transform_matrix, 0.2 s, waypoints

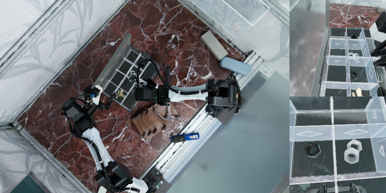R 391 -66 53, 66 2 -75, 9 -99 5, 26. L 482 72 150, 16 -91 -39, -98 -19 2, 95. Camera 265 17 1157, 5 -5 -100, -74 -67 0
right matrix: 0.746 0.086 0.661 0.391 0.098 -0.995 0.020 -0.066 0.659 0.050 -0.751 0.053; gripper: 0.026
left matrix: 0.092 -0.982 0.163 0.482 -0.382 -0.186 -0.905 0.072 0.920 0.021 -0.392 0.150; gripper: 0.095

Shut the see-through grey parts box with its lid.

right matrix: 0.757 0.035 0.653 0.364 0.040 -0.999 0.007 -0.070 0.653 0.021 -0.757 0.081
left matrix: 0.011 -0.994 0.110 0.465 -0.367 -0.107 -0.924 0.064 0.930 -0.030 -0.366 0.172
